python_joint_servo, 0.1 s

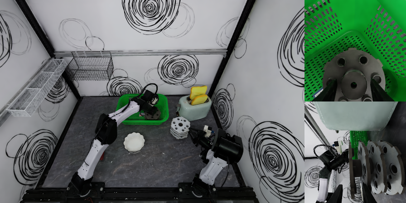R joints -31 103 12 83 -70 84, 306 -302 105, 76 64 -6, -7 -1 -100, 32. L joints -36 144 130 -43 0 0, 502 -59 71, 44 -32 -84, -58 -81 0, 56. Camera -148 -69 882, 67 1 -74, 0 -100 -1
right.servo_j([-0.548, 1.805, 0.203, 1.451, -1.230, 1.464])
right.gripper.move(0.032)
left.servo_j([-0.636, 2.515, 2.276, -0.752, -0.001, -0.006])
left.gripper.move(0.056)

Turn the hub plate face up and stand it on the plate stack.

right.servo_j([-0.685, 1.658, 0.143, 1.399, -1.294, 1.335])
left.servo_j([-0.636, 2.528, 2.272, -0.754, 0.002, -0.009])
left.gripper.move(0.046)
